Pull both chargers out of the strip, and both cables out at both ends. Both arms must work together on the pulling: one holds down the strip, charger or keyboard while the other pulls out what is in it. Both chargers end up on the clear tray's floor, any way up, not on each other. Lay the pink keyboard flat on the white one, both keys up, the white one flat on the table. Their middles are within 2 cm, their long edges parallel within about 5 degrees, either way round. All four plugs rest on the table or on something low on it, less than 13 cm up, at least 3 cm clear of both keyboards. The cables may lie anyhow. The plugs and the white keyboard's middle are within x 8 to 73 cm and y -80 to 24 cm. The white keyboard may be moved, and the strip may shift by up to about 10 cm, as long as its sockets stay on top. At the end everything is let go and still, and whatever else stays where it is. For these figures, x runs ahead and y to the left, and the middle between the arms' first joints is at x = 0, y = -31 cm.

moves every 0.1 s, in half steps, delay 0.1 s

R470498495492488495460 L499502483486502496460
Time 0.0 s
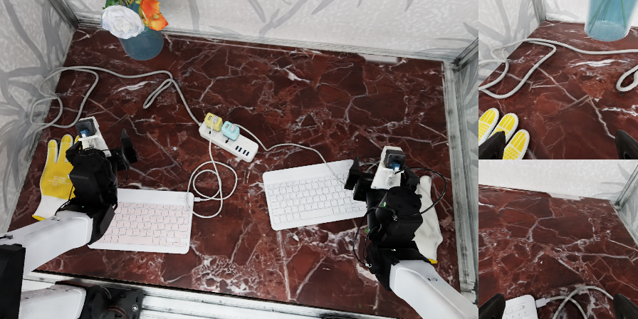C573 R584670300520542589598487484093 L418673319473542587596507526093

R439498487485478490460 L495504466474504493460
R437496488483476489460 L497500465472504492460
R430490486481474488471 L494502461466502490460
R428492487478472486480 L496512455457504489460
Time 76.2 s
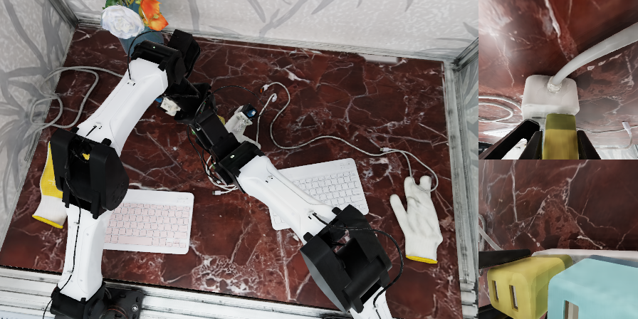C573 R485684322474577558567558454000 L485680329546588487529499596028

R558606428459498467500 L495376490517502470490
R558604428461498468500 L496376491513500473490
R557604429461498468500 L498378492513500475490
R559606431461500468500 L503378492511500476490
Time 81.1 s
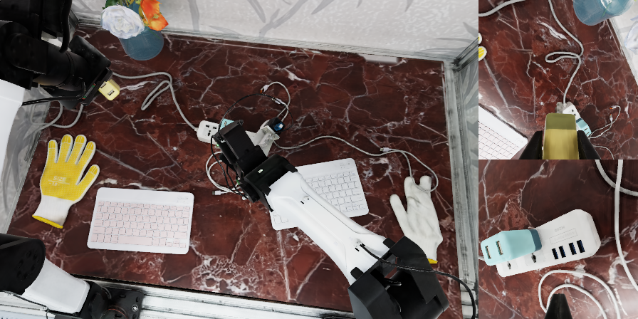C573 R501677308481583552571549449000 L435624326502591541566468568027

R490452505509496508500 L420420487526502541490
R490464505507498507500 L418414483525502542490
R493482503 L422420481525502539490
R494496501 L420414477525500542490
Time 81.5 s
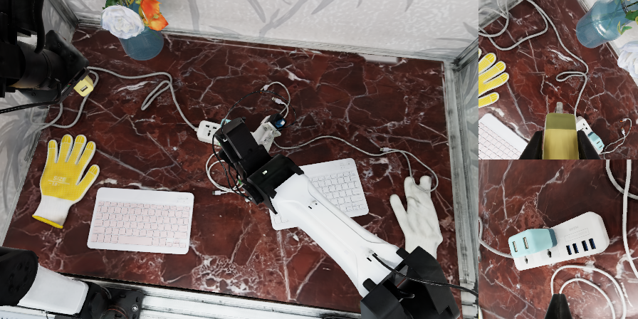C573 R500671308477580555569553451000 L426615324488587548572473565027

R496500502 L418412472524498544490
L422416474523498543490
L421414471520496543490
L422412467519494545490
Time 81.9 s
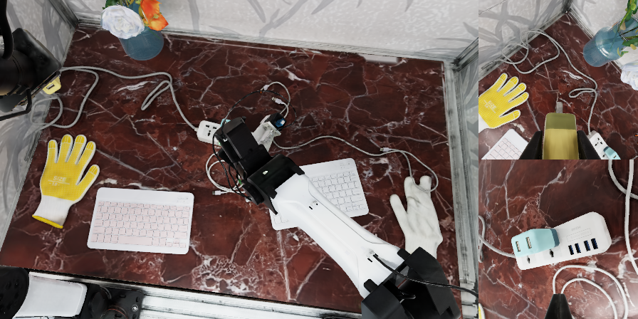C573 R500671308477580555569553451000 L417605320475580555576481563027

L424414463517494544490
L439430469515494536490
L444434469514494530490
L450440475513494527490
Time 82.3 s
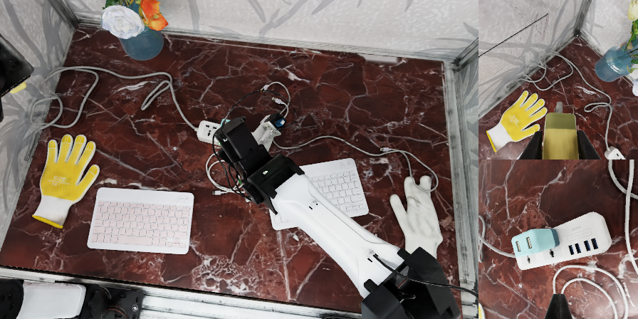C573 R500671309477580555569553452000 L410597316463573558577490563027

L451444476512492526490
L456446476513492525490
L462448478512494522490
L464450479513494520490
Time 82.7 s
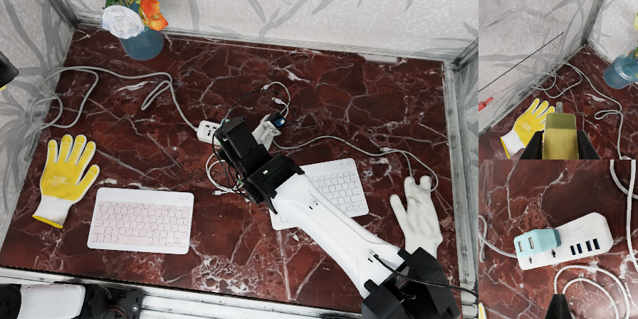C573 R499670309476580555569554452000 L406594313456569558577496563027

L467452481513494517490
L469454482514494516490
L467456484514494516490
L469456485514494516490
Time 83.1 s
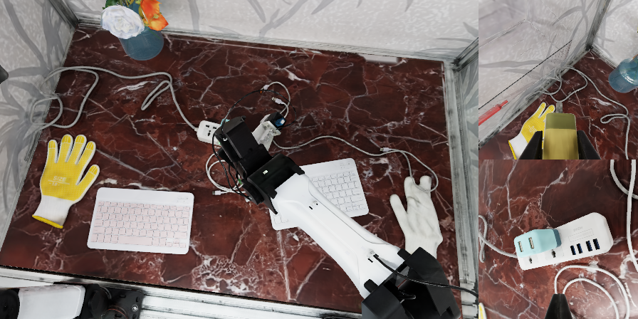C573 R499670309476580555569554452000 L404591312453566558577499564027

L473462487513494513490
L478466493512494510490
L481472497511496509490
L482472498512496508490
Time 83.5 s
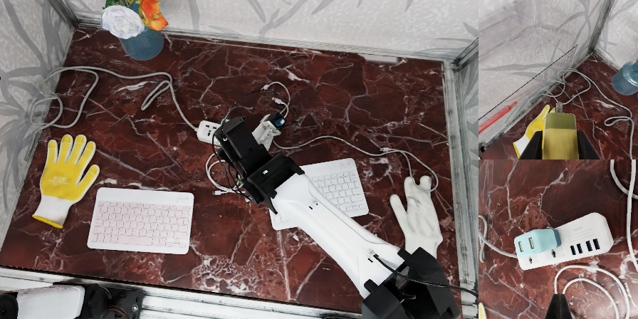C573 R499670309476580555569554452000 L403590310451565559577500564027

L482472498512496508490
L482472498512494508490
L485476498510496506490
L491482499507498504490
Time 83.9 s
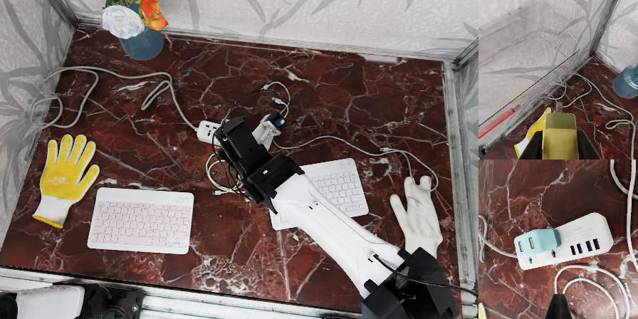C573 R499670309476580555569554452000 L401588310450563560576500565027

L494492501
hold
L501502503
L501504503
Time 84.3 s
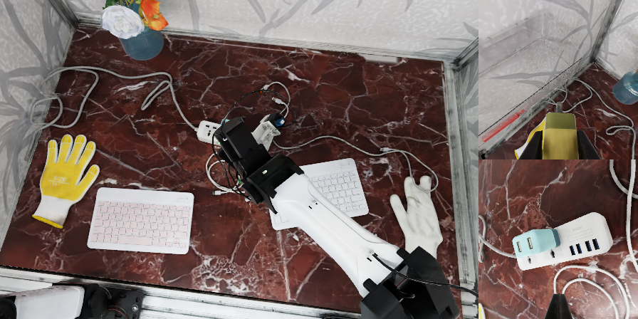C573 R499671309477580555569553452000 L400585310448560561576499565027

L502504501
L502504501
L502504501
L502504501
L502504501
L502504501
L502504501
L502504501
L502504501
L502504501
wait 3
L473506513
L446508525498504499490
L427510536
L428510549500512500490
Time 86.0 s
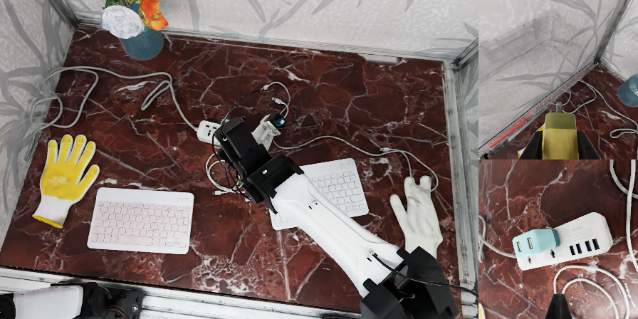C573 R499671309477580555569553452000 L392586310446561558573500568027

L435510558501518498490
L435506561503520499490
L435502561504520500490
L435492561509520501490
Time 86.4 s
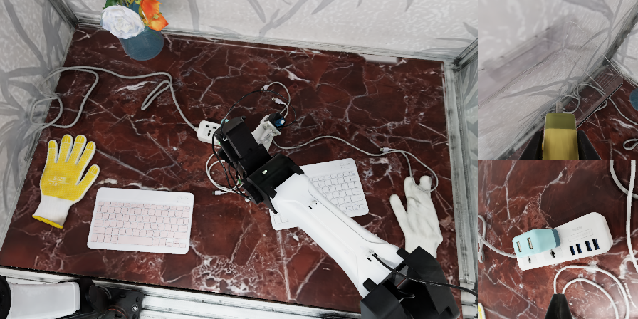C573 R499671309477580555569553452000 L380591315449564557575501567027

L437484557511520502490
L443498552507518500490
L455512548504516500490
L475514539503514499490
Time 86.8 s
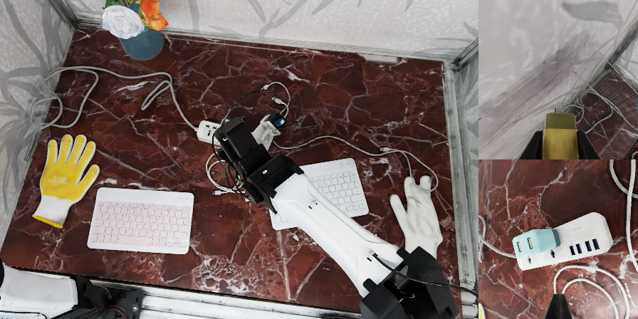C573 R499671309477580555569553452000 L368593322452565559577500563027

L490518531504512500490
L497522524504510498490
L497526519504508498490
L500504512507506500490
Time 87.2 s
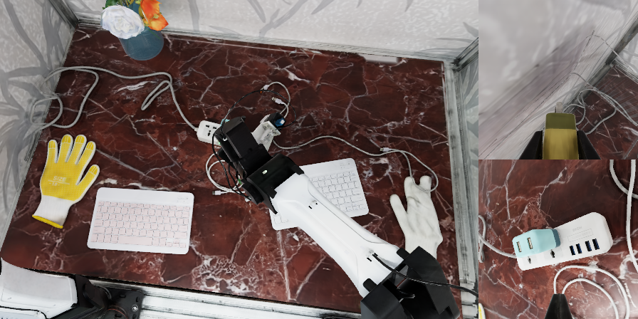C573 R499671309477580555569553452000 L366602325456570557580500560027

L501492510511504505490
L503496502508504503490
L504500500506504502490
L504506500
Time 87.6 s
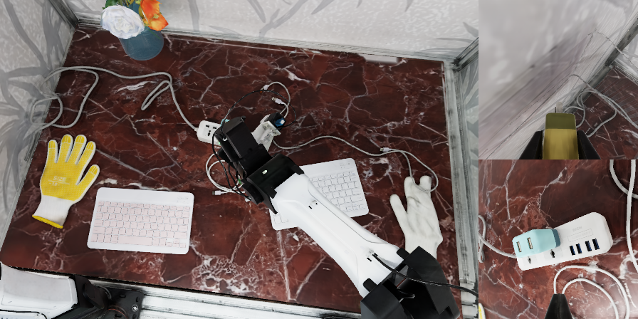C573 R499671309477580555569553452000 L365602326455567559580500560027

L504512500
L506516499
L506516499
L506516499
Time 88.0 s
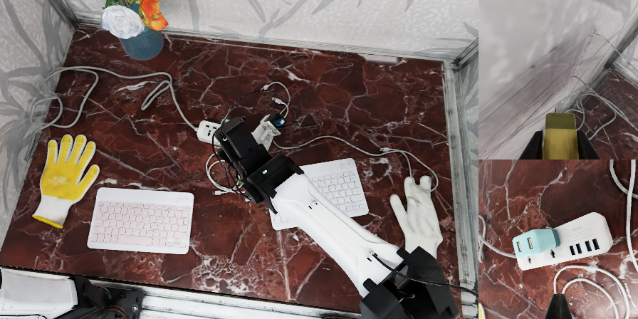C573 R499671309477580555569553452000 L365602326454564561580499560027

L506516499
L507516497
L505516496
L505516496495504497490
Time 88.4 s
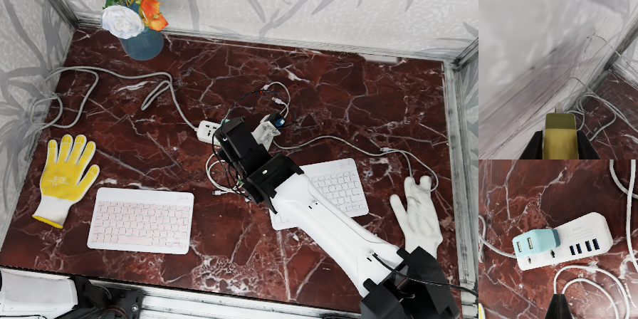C573 R499671309477580555569553452000 L365602327454564562580499560027

L505516496495504497490
L505516496495502497490
L505516496
L505514496495502497490
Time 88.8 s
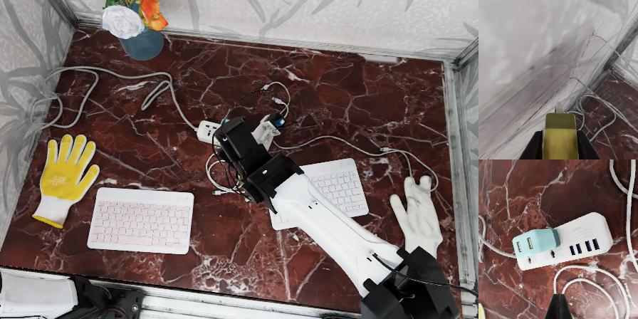C573 R499671309477580555569553452000 L365602327454563562580499560027

L505514496495502497490
L505514496495502497490
L505514496495500497490
L505514496495500497490
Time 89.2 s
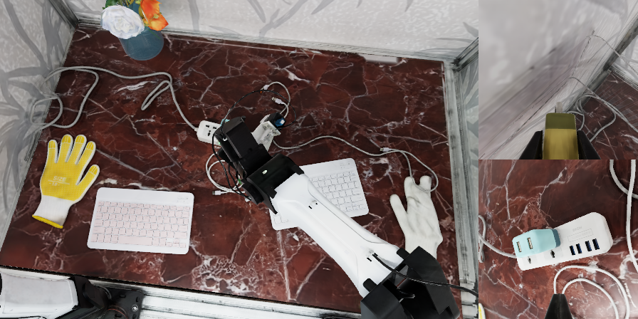C573 R499671309477580555569553452000 L365602327455563563580499559027

L504512498
L504504498497500498527
L504496498497500498527
L503492499497500498524
L502478508
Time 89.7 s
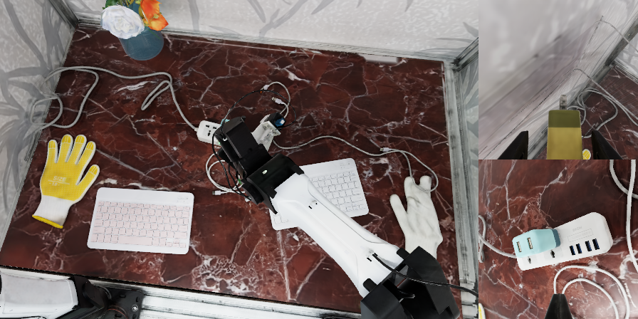C573 R499671309477580555569553452000 L365604324456567560580499560053

L502464511505500503500
L502448511508500505500
L510414511516500508500
L517380514525500513500
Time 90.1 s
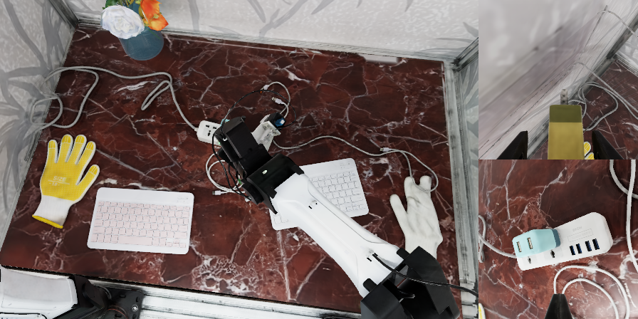C573 R499671309477580555569553452000 L366603324458571557580500560053

L542382508526500514500
L564404500525498513500
L573436494518494509500
L572438487521490508500
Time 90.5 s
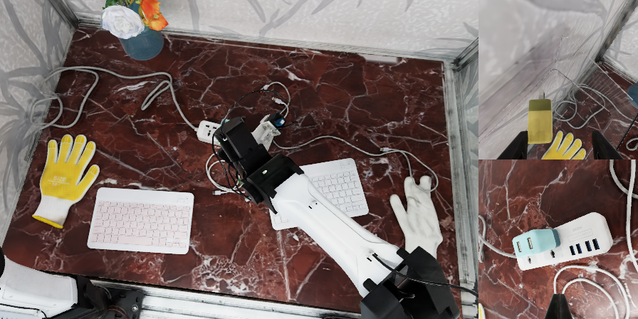C573 R499671309477580555569553452000 L377596326461569560584500555053

L570430480525488509500
L569428478528486508500
L546426484528484508500
L545438493527484503500
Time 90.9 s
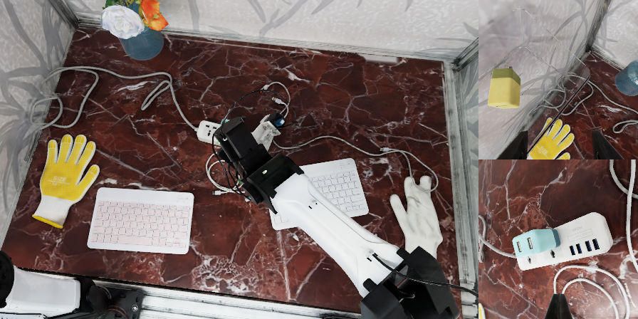C573 R499671309477580555569553452000 L392594323462570561585501553053

L549452501524484499500
L556456505527486496500
L558470520525488487500
L552484531523486482500
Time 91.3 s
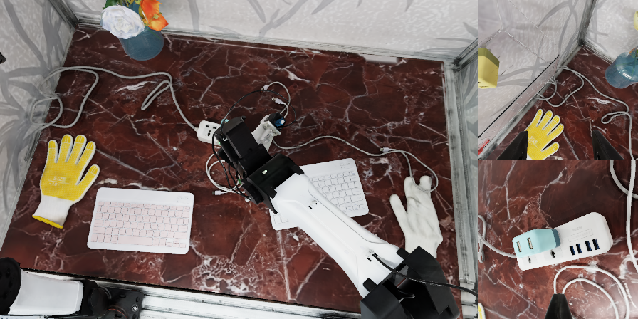C573 R499671309477580555569553452000 L403596323464572560585498553053

L547498542520486477500
L532494542519488481500
L538504548517490477500
L547506549517492473500
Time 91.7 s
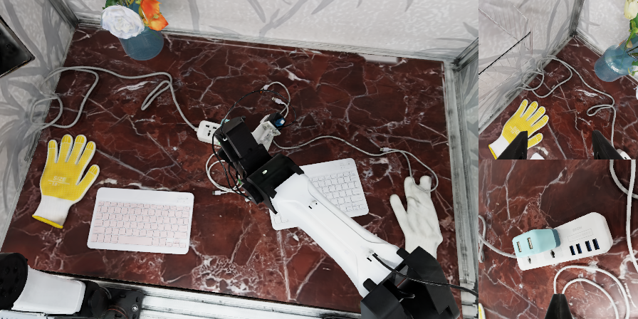C573 R499671309477580555569553452000 L409602325469577557582491557053

L558512554516492467500
L547504549516494475500
L550512548513492473500
L555514547511492471500
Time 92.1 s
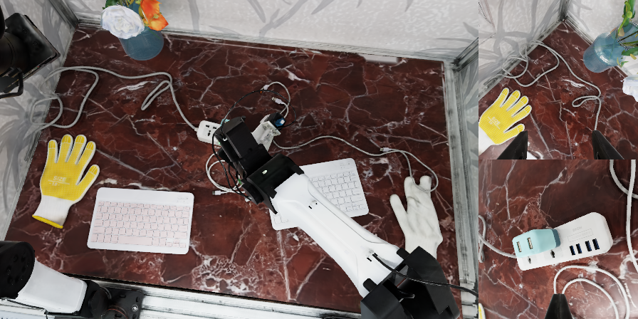C573 R499671309477580555569553452000 L416608329478581554580483558053

L566522549509490468500
L552510545511492476500
L554512542509490475500
L556512538508488472500
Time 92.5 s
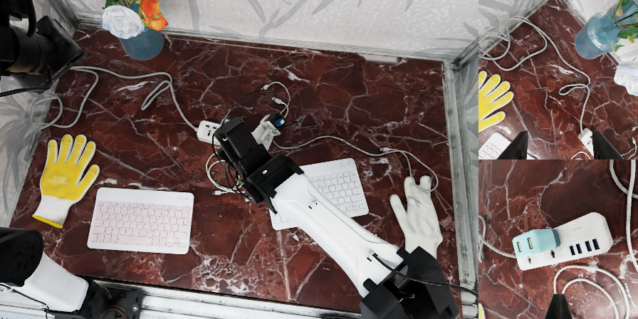C573 R499671309477580555569553452000 L425617332489587548576476561053

L567520540506488468500
L574530540502488468500
L575536538500486467500
L575536536499486468500
